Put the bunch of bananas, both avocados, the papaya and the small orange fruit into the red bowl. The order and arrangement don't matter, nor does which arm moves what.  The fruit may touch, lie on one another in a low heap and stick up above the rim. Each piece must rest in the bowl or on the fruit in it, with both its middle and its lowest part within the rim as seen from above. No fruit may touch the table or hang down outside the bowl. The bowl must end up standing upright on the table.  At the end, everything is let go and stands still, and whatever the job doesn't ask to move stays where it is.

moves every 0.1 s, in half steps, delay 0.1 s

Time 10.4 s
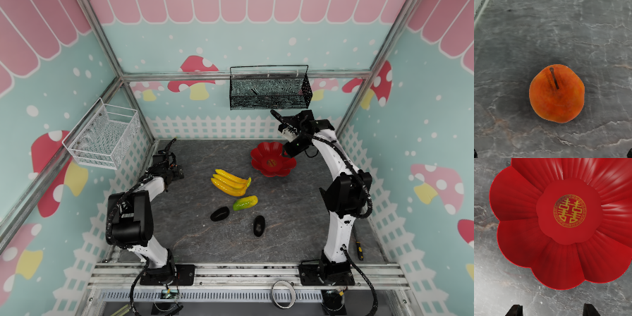C550 R558678403473590533580503560042 L417703398482571568597501525093

R370516415504434511540
R362516412505428513524
R369518417505430513508
R376518421503432512500
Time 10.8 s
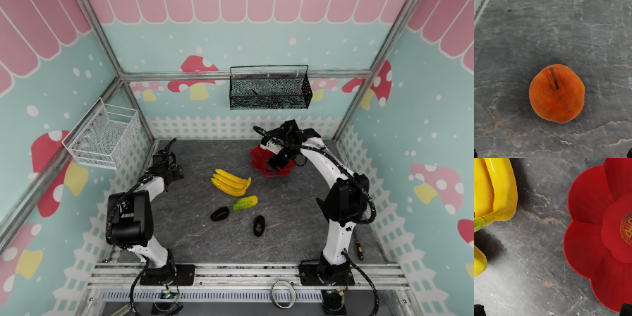C550 R539683389463590522559505581088 L417703398482571568597501525093

R400514436503444512500
R421508448502454510500
R453502467500470509500
R475500482501482507500
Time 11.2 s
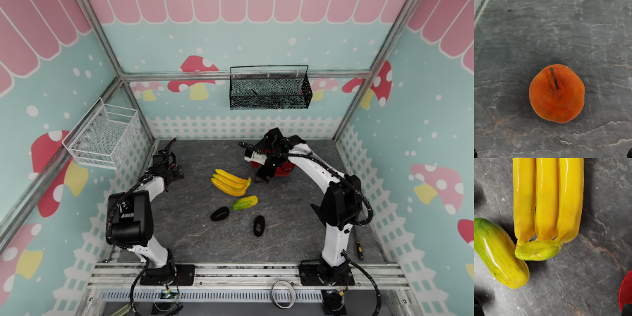C550 R524686380455589512536506593089 L417703398482571568597501525093

R489500490499490506500
R493500492497492505500
R493498492497492505500
R493498492497492505500
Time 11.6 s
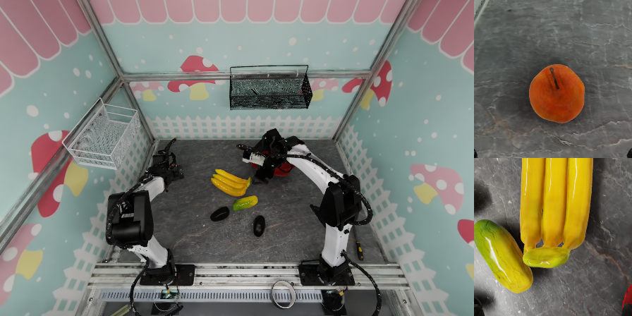C550 R522686379454588511533505594089 L417703398482571568597501525093

R494498493498494504500
R498500495
R500500496
hold
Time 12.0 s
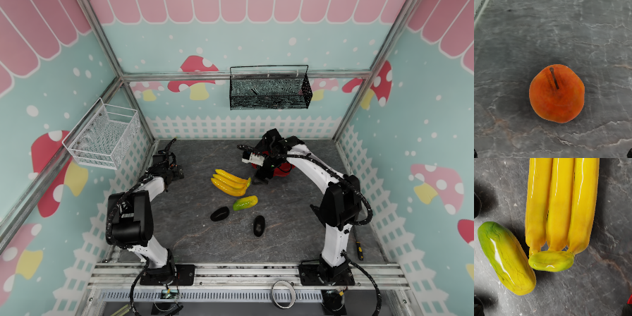C550 R521685378452587509530506595089 L417703398482571568597501525093

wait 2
R492520498499502497500
R483538499501504498500
R470564499502504496500
R459576503504506495500
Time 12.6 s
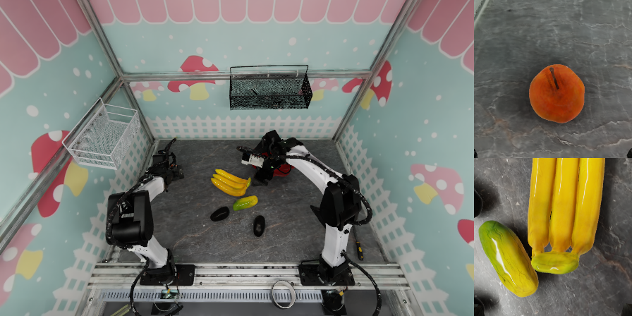C550 R521689377452587507529508595089 L417703398482571568597501525093

R456572515508508497500
R460576525508510497500
R469572530506510496500
R475570530504510495500
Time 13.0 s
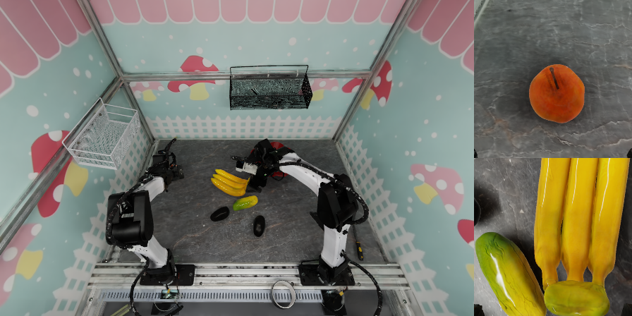C550 R514697375452587509528506596089 L417703398482571568597501525093

R483554523503508495500
R490538517502506496500
R496528514502506496500
R499526511500506496500
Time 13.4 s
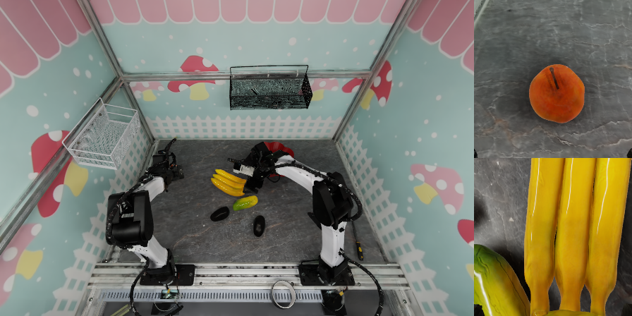C550 R512702377452587510529505596089 L417703398482571568597501525093

R500528509501506494500
R501528507499506493490
R500526504498506495490
R501520503498504495494
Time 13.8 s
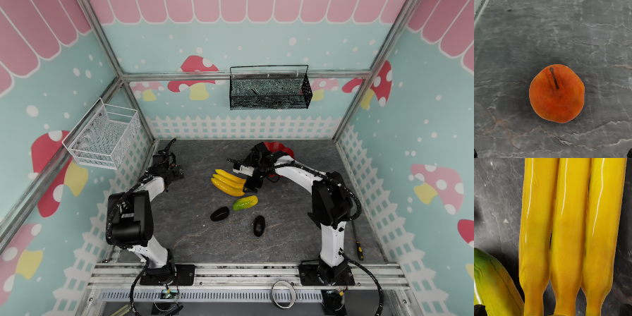C550 R512703378453587511531504595082 L417703398482571568597501525093

R501510503
hold
hold
R497496501502500501494
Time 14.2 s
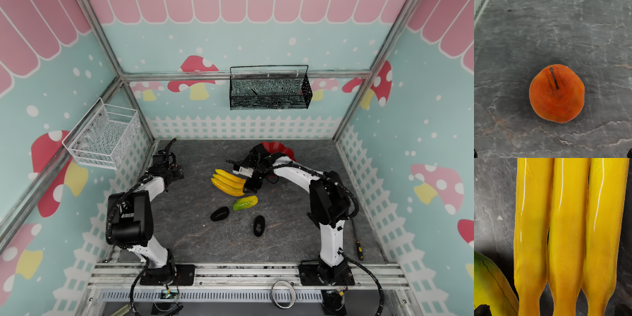C550 R512705378455588511532504595079 L417703398482571568597501525093

R498496499501498503494
hold
hold
hold
